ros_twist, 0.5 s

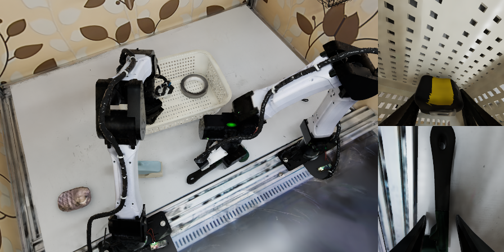R 95 -27 20, -2 19 -98, 99 14 1, 53. L 357 127 26, -5 17 -98, -96 -28 0, 64. Camera -167 217 811, 45 -23 -86, -45 -89 0

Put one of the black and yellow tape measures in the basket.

right_twist: {linear: {x: -0.002, y: 0.000, z: -0.001}, angular: {x: 0.01, y: 0.01, z: 0.01}}
right_gripper: {position: 0.039}
left_twist: {linear: {x: -0.001, y: -0.002, z: 0.001}, angular: {x: 0.00, y: 0.00, z: -0.01}}
left_gripper: {position: 0.047}
